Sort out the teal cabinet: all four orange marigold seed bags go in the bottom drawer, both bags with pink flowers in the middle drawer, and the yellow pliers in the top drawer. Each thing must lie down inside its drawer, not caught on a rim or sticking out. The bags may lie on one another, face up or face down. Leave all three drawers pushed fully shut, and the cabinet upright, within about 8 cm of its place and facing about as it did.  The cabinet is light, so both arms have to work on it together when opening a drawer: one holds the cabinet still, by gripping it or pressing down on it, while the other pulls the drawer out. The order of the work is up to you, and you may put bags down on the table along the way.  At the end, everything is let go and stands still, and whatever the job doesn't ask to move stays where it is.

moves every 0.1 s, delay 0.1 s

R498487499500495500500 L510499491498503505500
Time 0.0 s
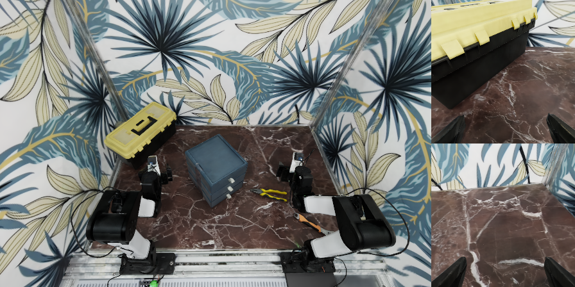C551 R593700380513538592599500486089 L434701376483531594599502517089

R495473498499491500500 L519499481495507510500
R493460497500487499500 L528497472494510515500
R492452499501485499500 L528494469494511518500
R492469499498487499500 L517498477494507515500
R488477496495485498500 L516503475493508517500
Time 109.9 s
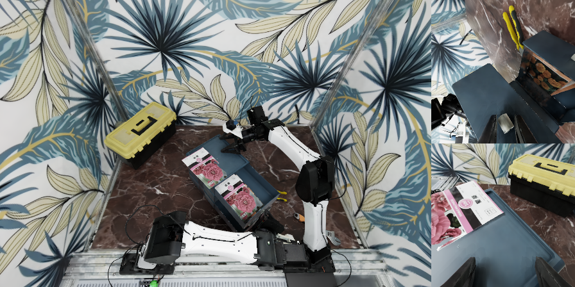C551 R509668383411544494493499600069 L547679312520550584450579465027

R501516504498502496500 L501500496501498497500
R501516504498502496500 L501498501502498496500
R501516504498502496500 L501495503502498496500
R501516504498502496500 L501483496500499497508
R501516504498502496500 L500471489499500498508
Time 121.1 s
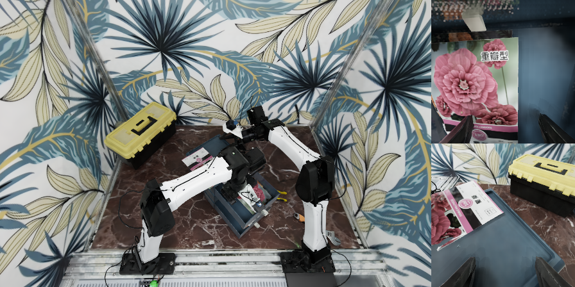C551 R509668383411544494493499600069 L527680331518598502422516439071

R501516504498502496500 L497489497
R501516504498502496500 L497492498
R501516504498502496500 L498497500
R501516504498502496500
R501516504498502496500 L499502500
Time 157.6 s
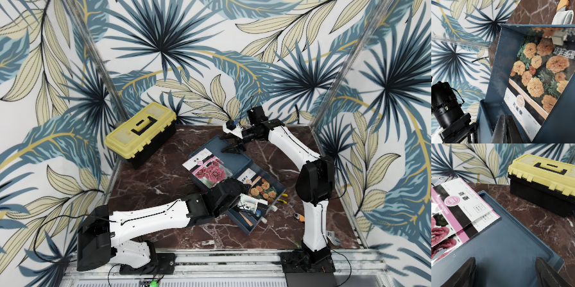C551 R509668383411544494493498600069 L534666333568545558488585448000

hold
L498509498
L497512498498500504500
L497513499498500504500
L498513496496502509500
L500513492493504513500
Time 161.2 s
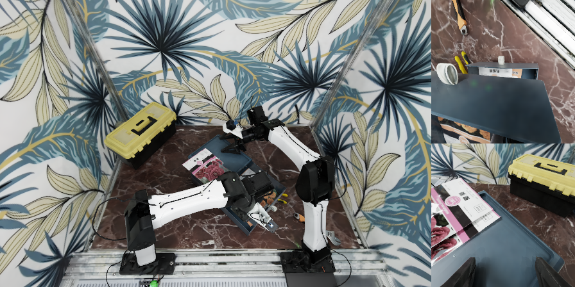C551 R509668383411544494493498600069 L537680316537592510433534434000

L461516478494505512500
L458517478493505513500
L456518478493506514500
R500501502 L455519478492506514500
R500501502 L454520478492506515500
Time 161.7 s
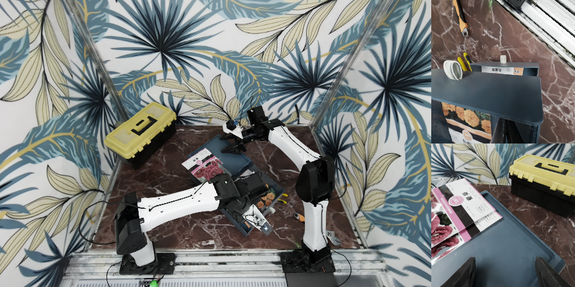C551 R509668382410544493492499600069 L534679314540591511431538438000

R500501503 L453521478491506515500
R500501503 L453522478491506516500
R500501503 L452522479491506516500
R500501504 L457522482491505516500
R500501504 L461522484490505517500
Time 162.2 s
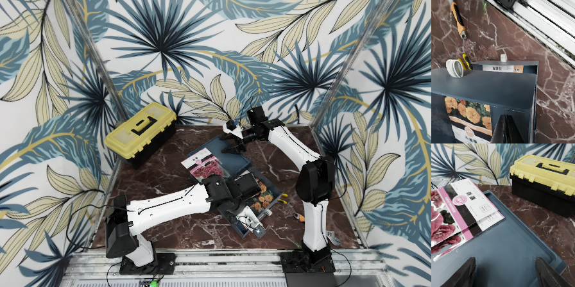C551 R509668382410544493492500600069 L529677313542590510429539442000

R500501504 L470521488490503517500
R500501504 L476520490491503517500
R500502504 L481505491491502516500
R500501504 L484491493492502515500
R500501504 L486476495493502512514
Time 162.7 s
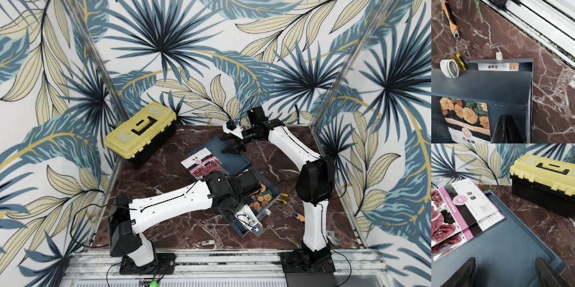C551 R509668382410544493492500600069 L528676313537593507426534442000

R500501504 L484469497494501511507
R500501504 L482485508496501513538
R500501504 L481503516498502515532
R500501504 L481518520498502516519
R500501504 L482521516499502516500
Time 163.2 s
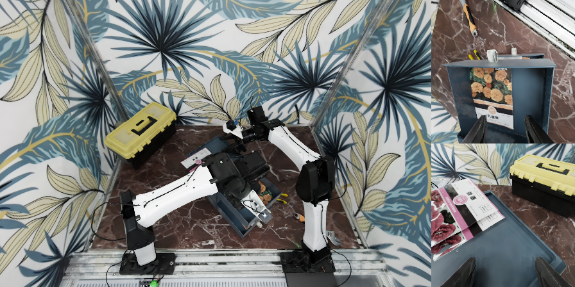C551 R509668382410544493492500600069 L531662320537592509426535443040

R500501504 L484517512499503513530
R500501504 L485514510500503511530
R500501504 L485514509499502511515
R500501504 L486515508499501511500
R500501504 L487516506499501511500
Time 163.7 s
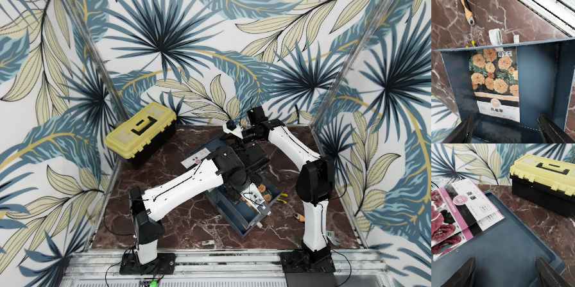C551 R509668382410544493492500600069 L531664326533594512424534444069

R500501504 L487516505498501510500
R500501504 L486515505498501510500
R500501504 L487514506498501510500
R500501504 L487515503498501510500
R500501504 L486515500497501510500
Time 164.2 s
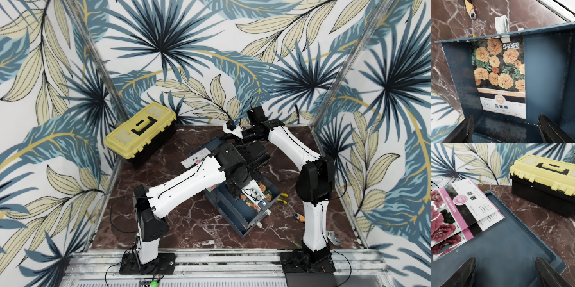C551 R509668382410544493492500600069 L531664330532594514424534445069

R500501504 L485515497496501509500
R500501504 L485514496496501509500
R500501504 L485514496496501509500
R500501504 L486514496496501509500
R500501504 L487514496496501508500
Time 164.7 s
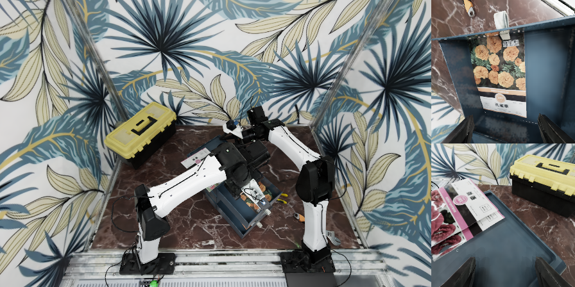C551 R509668382410544493492500600069 L531665331530594514423533446069

R500501504 L490511496497500507500
R500502504 L493507497498500504500
R500501504 L495505497
R500501504 L498503498
R500501504
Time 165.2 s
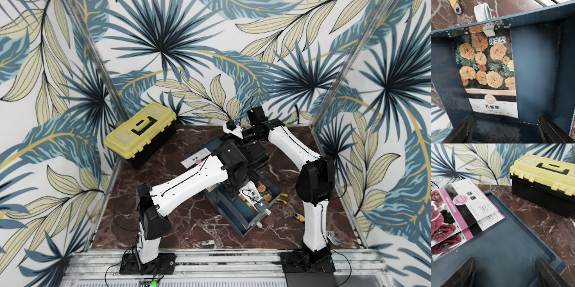C551 R509668382410544493492500600069 L528668330524596511420526445069

R500501504 L501498500
R500501504 L501498500
R500501504 L501498500
R500501504 L501498500
R500501504 L501498500
R500501504 L501498500
R500501504 L501498500
R500501504
R500502504
R500501504 L504509503499498500500
R500501504 L508519505497497501500
R500501504 L510527507495496502500
R500501504 L512530508494495503500
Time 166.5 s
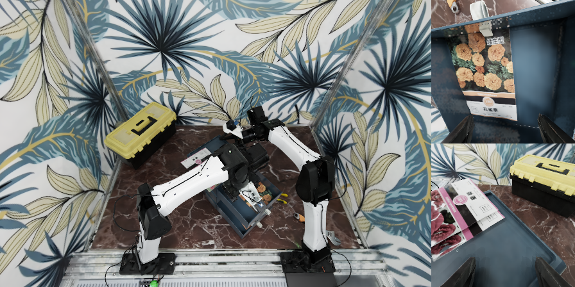C551 R509668382410544493492500600069 L528670330523597511421525445069

R500501504 L511530507493494503500
R500501504 L509526504494495502500
R500501504 L507520502495496500500
R500501504 L506517501495497500500
R500501504 L505516501495497500500
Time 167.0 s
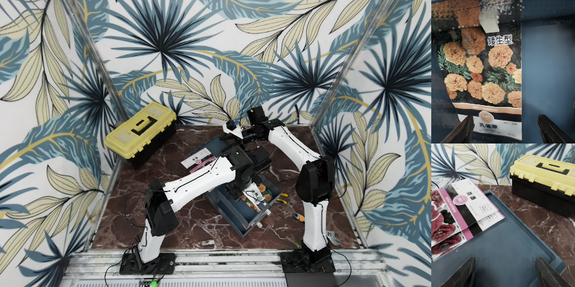C551 R509668382410544493492500600069 L531678333520598508422521441069

R500501504 L505516501496497500500
R500501504 L504517500496498500500
R500501504 L503515500496498500500
R500502504 L504513500497498500500
R500501504 L504512501497498500500
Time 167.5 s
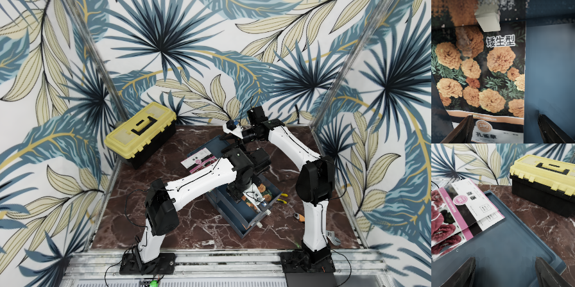C551 R509668382410544493492500600069 L532681333520598507423520440069

R500501504 L503511500497498500500
R500501504 L502510500497499501500
R500501504 L502509499497499501500
R500501504 L502508499497499501500
R500501504 L502508499497499501500
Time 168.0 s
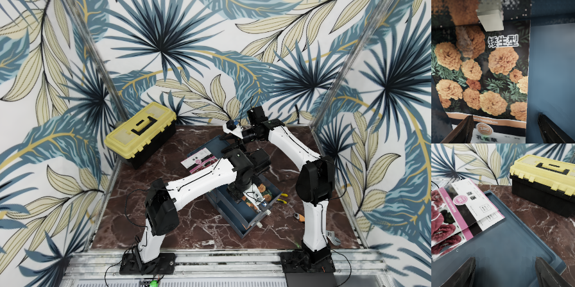C551 R509668382410544493492500600069 L532682333520598507423521439069

R500502504 L502508499497499501500
R500501504 L502507499497499501500
R500501504 L501504500
R500501504 L501504500
R500501504 L501504499
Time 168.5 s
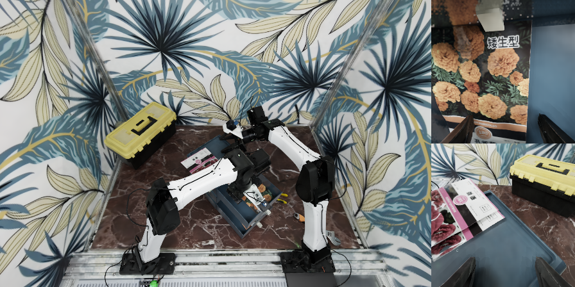C551 R509668382410544493492500600069 L532683333520598506423519439069

R500501504 L501504499
R500501504 L501504499
R500501504 L501504500
R500501504 L500504500
R500501504 L500503500
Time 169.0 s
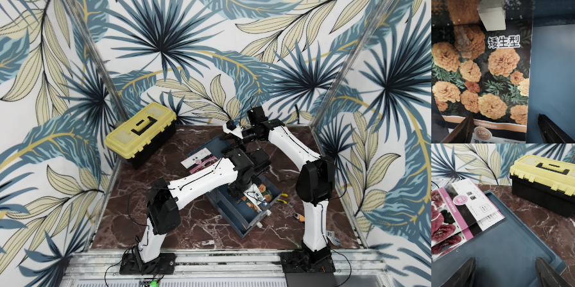C551 R509668382410544493492500600069 L532683333520598505424519438069

R500501504 L500503500
R500501504 L500503500
R500501504 L501502501
R500501504 L503501502
R500501504 L505501504
R500501504 L507500506
R500501504 L509500508
R500502504 L510500509
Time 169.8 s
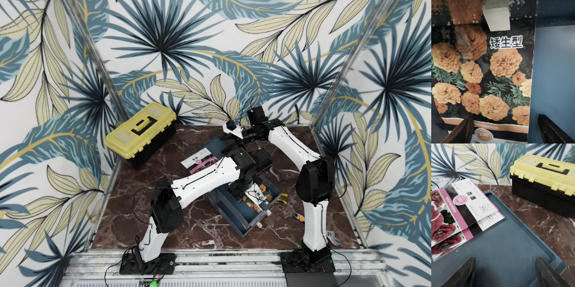C551 R509668382410544493492500600069 L533684333518598504423516438069

R500501504 L508500508
R500501504 L507500508
R500501504 L508500509
R500501504 L508500509
R500501504 L506500508502500498500
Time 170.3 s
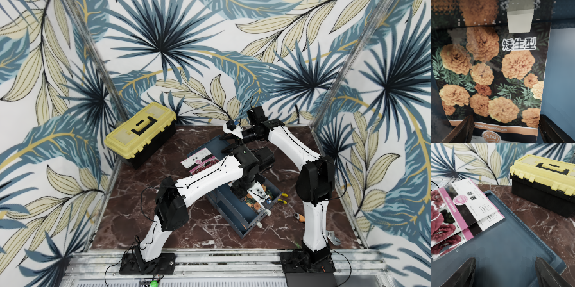C551 R509668382410544493492500600069 L536684335518598503423516438069

R500501504 L504500507503500498500
R500501504 L504500507503500498500
R500501504 L504500507503500498500
R500501504 L504500507503500498500
R500501504 L504500507503500498500
R500501504 L504500507503500498500
R500501504 L504500507503500498500
R500501504 L504500507503500498500
R500501504 L504500507503500498500
R500501504 L504500507503500498500
R500501504 L504500507503500498500
R500501504 L504500507503500498500
R500501504 L504499507503500497500
R500501504 L504498507504500497500
R500501504 L504497507504500496500
R500501504 L504496507505500495500
R500501504 L504495507505500495500
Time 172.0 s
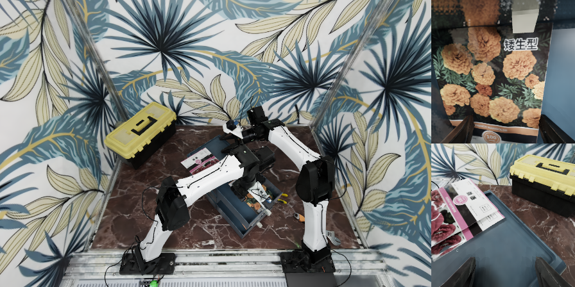C551 R509668382410544493492500600069 L536684335518598503424516437069

R500501504 L504494507506500495500
R500501504 L504493507506500495500
R500501504 L504492507506500495500
R500501504 L504492507506500494500
R500501504 L504491507507500494500
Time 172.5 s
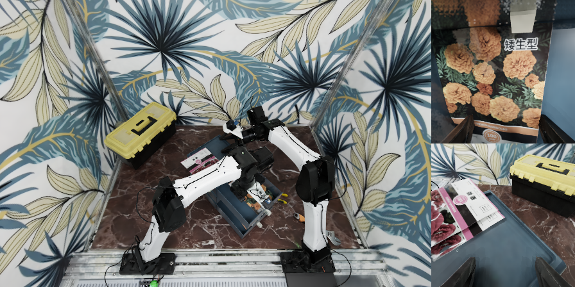C551 R509668382410544493492500600069 L536683335521598504424519438069

R500501504 L504490506509500492500
R500501504 L504489506510500491500
R500501504 L504489506511500490500
R500501504 L504489506511500490500
R500501504 L504488506511500490500
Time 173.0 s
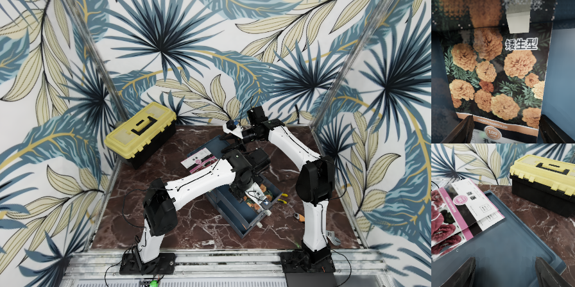C551 R509668382410544493492500600069 L536682335529595509426528439069

R500501504 L504488505511500491500
R500501504 L504488505511500491500
R499501504 L503488505512500491500
R500501504 L503487506512500491500
R500501504 L503487506512500491500
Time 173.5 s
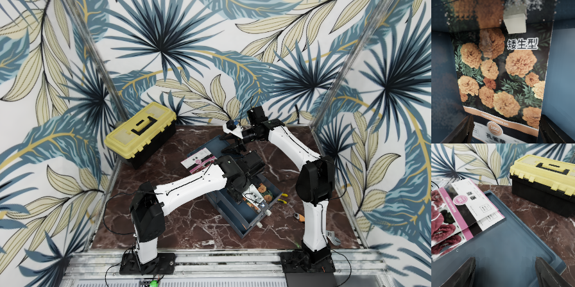C551 R509668382410544493492500600069 L535681335538591516430539441069

R500501504 L503486506512500491500
R500501504 L503486506512500490500
R500501504 L503485506512500490500
R500502504 L503485505512500490500
R500501504 L503484505513499490500
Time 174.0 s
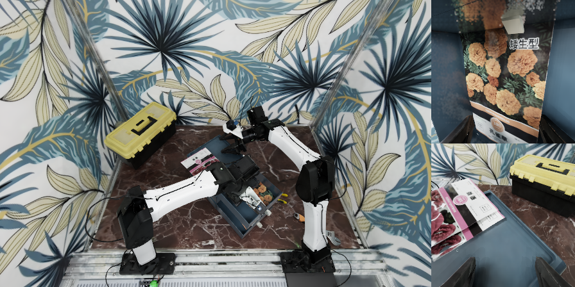C551 R509668382410544493492500600069 L535681334545586522433549444069

R500501504 L503483505514499489500
R500501504 L503481505515498489494
R500501504 L499480503515498490494
R500501504 L497478500515498490492
R500501504 L496475499515498489495
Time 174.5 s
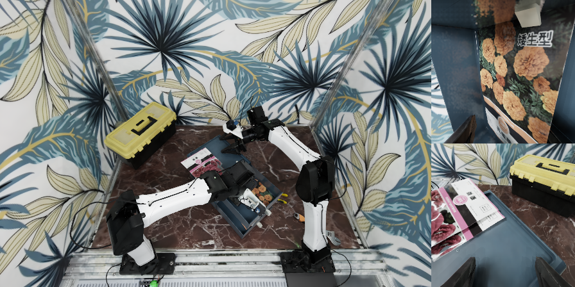C551 R509668382410544493492500600069 L536680336555576535442564450063

R500501504 L497471499515498488490
R500501504 L498467499515498487492
R500501504 L499464500516498486485
R500501504 L499464499516499485489
R500501504 L500468499513500487482
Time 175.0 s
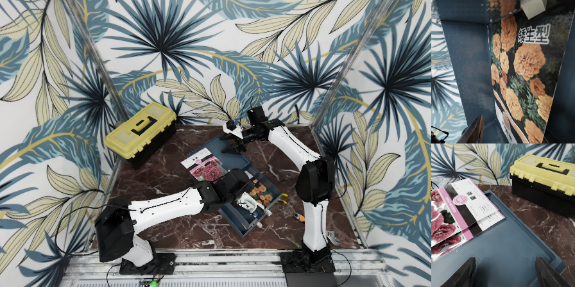C551 R509668382410544493492500600069 L536677337562563546452577459045

R500501504 L501474498510500489487
R500501504 L503481497505501494486
R500501504 L504485497501502497493
R500501504 L504487496499502499500
R500501504 L505488497497502500493
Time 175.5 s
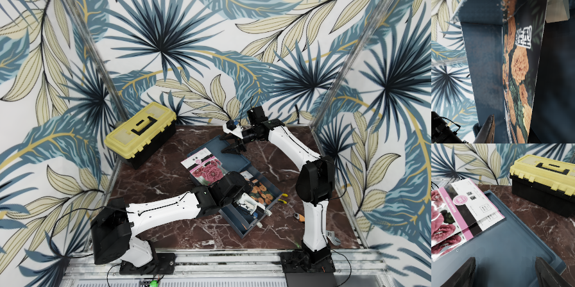C551 R509668382410544493492500600069 L537676337566556550457583464023

R500501504 L506486496496503500493
R500501504 L507488495495503500500
R500501504 L505488493496503499500
R499501504 L502488492497503499500
R500501504 L500487492498502498500
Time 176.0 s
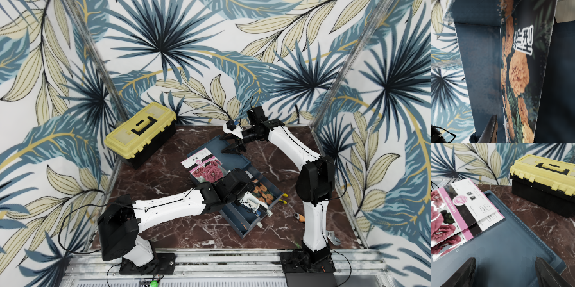C551 R509668382410544493492500600069 L539677338566559547455580461017

R500501504 L500486492
R500501504 L500486492499502499500
R500501504 L500486493
R500501504 L500486494
R500501504 L500486495500501497500
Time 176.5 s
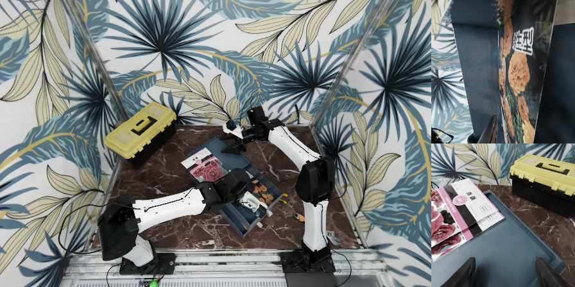C551 R509668382410544493492500600069 L539677338565561545454579460017

R500501504 L500487497501501497500
R500501504 L501487498501500497500
R499501504 L501490500
R499501504 L500493502
R500501504 L499497503
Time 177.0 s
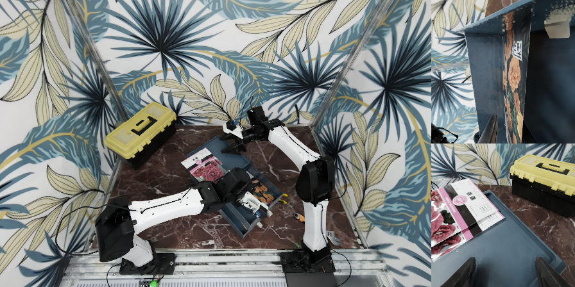C551 R509668382410544493492500600069 L540674336567560544454580460017

R500501504 L499499503
R500501504 L499499503
R500501504 L499499503
R500501504 L499499503
R500501504 L500499502
R500501504
R500501504 L500499501501500499483
R500501504 L500499501501500499483
R500501504 L502497502
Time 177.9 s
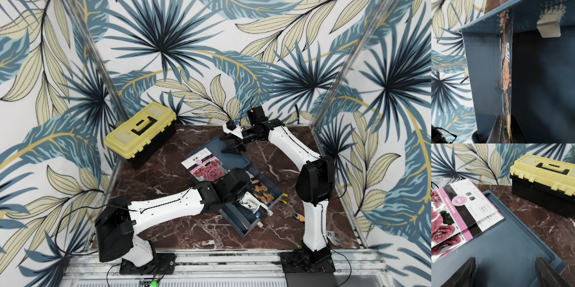C551 R509668382410544493492500600069 L539675336566561543454579459004

R500501504 L503496501
R500501504 L502496501
R499501503 L502496501
R499501503 L502497501
R500501504 L502497501
